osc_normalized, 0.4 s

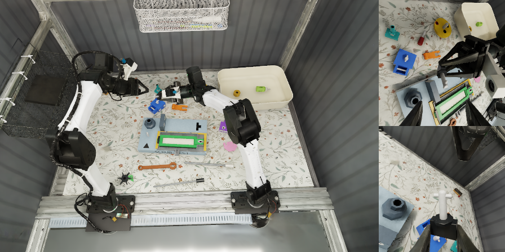R 442 82 173, 4 97 -25, 81 11 58, 32. L 413 156 251, 33 -64 -70, -37 -77 52, 49. Camera -182 -48 959, 50 1 -86, -3 -100 -3

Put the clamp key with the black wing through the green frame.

[0.003, 0.011, 0.002, 0.006, -0.010, 0.005, 1.00, 0.002, -0.002, -0.001, 0.000, 0.000, 0.000, -0.04]
